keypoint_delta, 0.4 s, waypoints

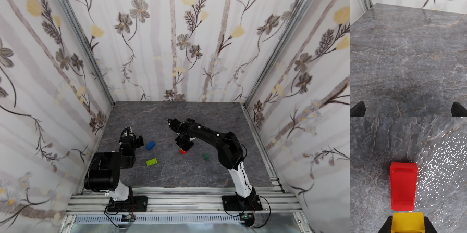R 66 838 422, 2 100 -3, 69 -3 -72, 31. L -274 832 501, -17 45 88, 98 -3 20, 95. Camera 899, 1 77 64, 100 -1 0

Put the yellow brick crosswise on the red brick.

R497510498506499498488502510 L500500500
